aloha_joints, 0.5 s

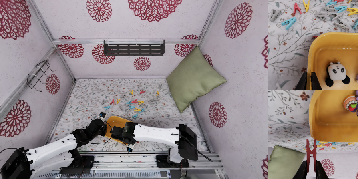R joints 74 91 71 -74 35 -84, 162 -79 141, 55 -21 -81, 35 94 0, 15. L joints -45 57 23 -15 -17 -20, 220 152 70, 65 -23 -72, -34 -94 0, 7. Camera -127 -61 883, 64 0 -77, -1 -100 0
[-0.791, 1.001, 0.394, -0.270, -0.302, -0.347, 0.08, 1.290, 1.588, 1.238, -1.290, 0.610, -1.463, 0.17]

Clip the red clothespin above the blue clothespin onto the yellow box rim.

[-0.791, 1.001, 0.394, -0.270, -0.302, -0.347, 0.02, 1.324, 1.614, 1.194, -1.265, 0.711, -1.427, 0.12]
